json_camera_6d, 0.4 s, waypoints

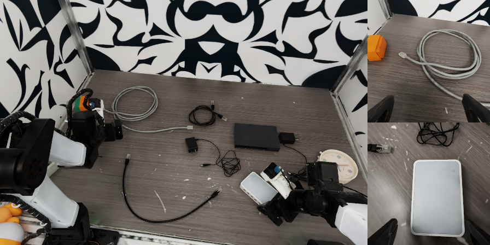R 261 230 709, -42 22 88, 74 -49 47, 90. L -276 2 853, 4 -38 93, 100 -4 -6, 91. Camera 723, 0 -64 -77
{"right": {"position": [0.261, 0.230, 0.709], "rotation": [-0.530, -0.847, -0.043, 0.737, -0.485, 0.470], "gripper": 0.090}, "left": {"position": [-0.276, 0.002, 0.853], "rotation": [-0.055, -0.925, -0.375, 0.998, -0.037, -0.055], "gripper": 0.091}}

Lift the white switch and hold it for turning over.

{"right": {"position": [0.261, 0.223, 0.727], "rotation": [-0.538, -0.841, -0.058, 0.749, -0.508, 0.426], "gripper": 0.090}, "left": {"position": [-0.276, 0.002, 0.853], "rotation": [-0.054, -0.925, -0.376, 0.998, -0.036, -0.055], "gripper": 0.091}}
